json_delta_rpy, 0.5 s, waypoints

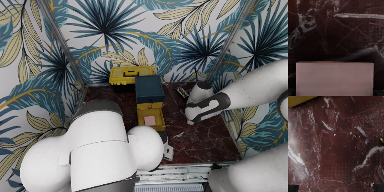R 380 -252 121, 0 -1 -100, 96 -29 0, 78. L 155 -18 14, 0 0 -100, -34 -94 0, 78. Camera -67 64 872, 63 -2 -78, -1 -100 1

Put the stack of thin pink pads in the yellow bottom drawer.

{"right": {"position": {"x": 0.0, "y": 0.1, "z": -0.1}, "grip": 1.00}, "left": {"position": {"x": -3.0, "y": 1.4, "z": 14.9}, "grip": 0.89}}
